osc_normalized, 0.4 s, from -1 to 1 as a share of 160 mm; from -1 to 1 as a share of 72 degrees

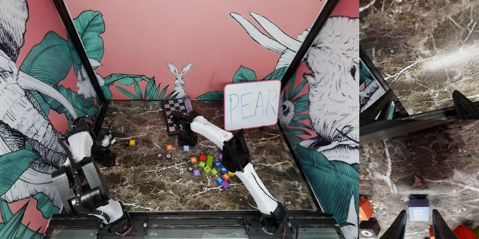R 374 31 25, 2 2 -100, 0 -100 -2, 39. L 248 424 100, 8 -3 -100, -34 -94 0, 92. Camera -123 87 863, 64 -2 -77, -1 -100 2

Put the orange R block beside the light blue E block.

[-0.035, -0.020, 0.233, 0.017, -0.030, 0.135, 0.17, 0.000, 0.000, 0.000, 0.000, 0.000, 0.000, -1.00]
